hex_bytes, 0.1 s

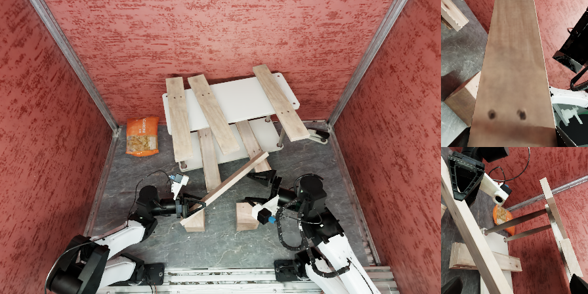R 82 692 306, -91 16 39, 4 -89 46, 92. L -81 814 303, 99 8 13, 14 -82 -55, 65. Camera 1005, -1 83 56, 100 2 0

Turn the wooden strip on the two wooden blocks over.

8208067D784E7C989F0007DF7EB7E78107BC8DF7F4
